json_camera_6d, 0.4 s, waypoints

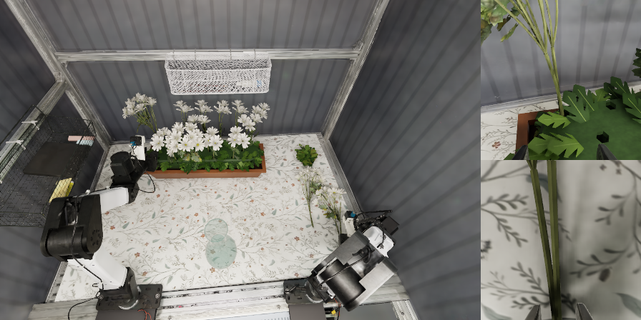R 393 323 846, 0 40 92, 100 7 -3, 23. L -367 -37 922, 14 -61 78, 99 12 -8, 45. Camera 880, 2 -63 -78
{"right": {"position": [0.393, 0.323, 0.846], "rotation": [0.078, -0.915, 0.397, 0.997, 0.070, -0.034], "gripper": 0.023}, "left": {"position": [-0.367, -0.037, 0.922], "rotation": [0.042, -0.784, -0.619, 0.989, 0.119, -0.083], "gripper": 0.045}}

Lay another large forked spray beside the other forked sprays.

{"right": {"position": [0.358, 0.256, 0.818], "rotation": [-0.275, -0.943, 0.188, 0.961, -0.263, 0.088], "gripper": 0.024}, "left": {"position": [-0.367, -0.037, 0.922], "rotation": [0.041, -0.785, -0.619, 0.990, 0.117, -0.083], "gripper": 0.045}}
